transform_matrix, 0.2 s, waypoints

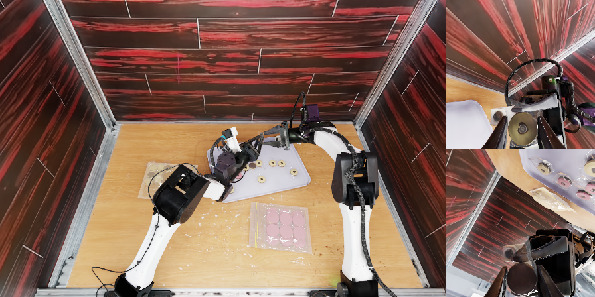R 512 -99 162, 6 97 -22, -85 -7 -53, 29. L 506 -78 167, 75 -63 20, -49 -33 81, 29. Camera -126 52 899, 63 0 -78, 0 -100 0
right matrix: 0.530 -0.846 0.058 0.512 -0.214 -0.068 0.974 -0.099 -0.821 -0.528 -0.217 0.162; gripper: 0.029
left matrix: 0.442 -0.493 0.749 0.506 0.705 -0.325 -0.630 -0.078 0.554 0.807 0.204 0.167; gripper: 0.029

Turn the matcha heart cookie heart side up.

right matrix: 0.530 -0.847 0.051 0.512 -0.207 -0.071 0.976 -0.101 -0.822 -0.527 -0.213 0.162; gripper: 0.047
left matrix: 0.447 -0.493 0.746 0.506 0.705 -0.319 -0.633 -0.077 0.551 0.809 0.205 0.167; gripper: 0.026
